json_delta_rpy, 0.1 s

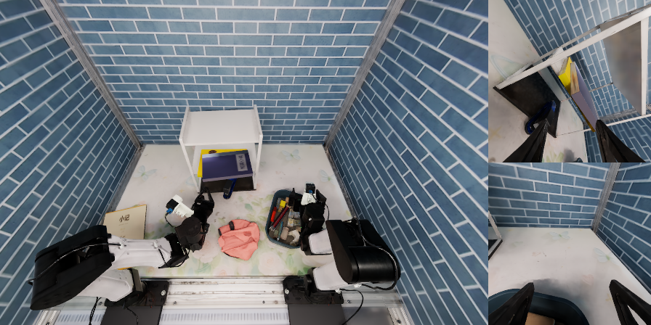R 349 -336 115, 96 -20 -19, -18 -98 13, 93. L 297 89 187, 100 -3 -5, 3 -44 90, 61. Camera -56 -58 802, 64 -1 -77, -1 -100 1

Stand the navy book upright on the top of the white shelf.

{"left": {"position": {"x": -1.3, "y": -10.5, "z": 1.6}, "rotation": {"roll": -3.1, "pitch": -0.3, "yaw": 0.1}, "grip": 0.64}}
